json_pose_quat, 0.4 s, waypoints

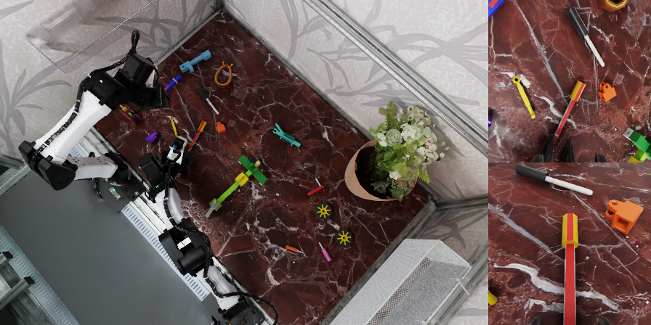R 240 205 35, 83 27 -49, 32 -95 1, 33. L 282 316 215, 40 -8 -91, 67 -65 35, 32. Camera 179 -152 1166, 15 15 -98, 71 -70 0
{"right": {"position": [0.240, 0.205, 0.035], "rotation": [0.077, -0.850, -0.143, -0.501], "gripper": 0.033}, "left": {"position": [0.282, 0.316, 0.215], "rotation": [0.121, 0.891, 0.402, 0.172], "gripper": 0.032}}

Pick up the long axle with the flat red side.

{"right": {"position": [0.280, 0.217, 0.016], "rotation": [0.084, -0.850, -0.141, -0.500], "gripper": 0.034}}
